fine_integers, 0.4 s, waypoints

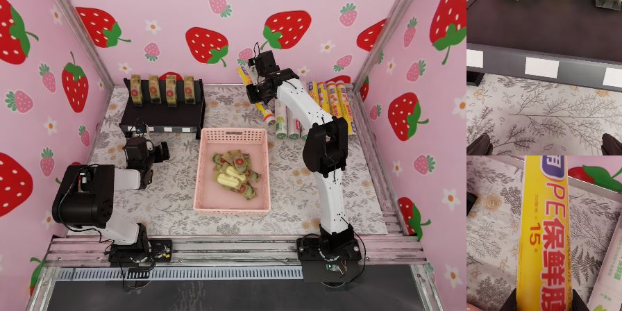R 537 -83 166, 57 21 -80, 34 -94 -1, 39. L 378 318 61, 85 9 -52, 11 -99 1, 94. Camera -167 -3 889, 51 1 -86, -1 -100 -1
53700,-8339,16634,-28297,-4970,-9479,3859,37814,31793,6119,-26926,-1570,-15187,9360

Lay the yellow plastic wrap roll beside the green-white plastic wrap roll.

58161,-12472,15118,-29928,386,-9984,3282,37818,31794,6127,-26924,-1571,-15191,9360
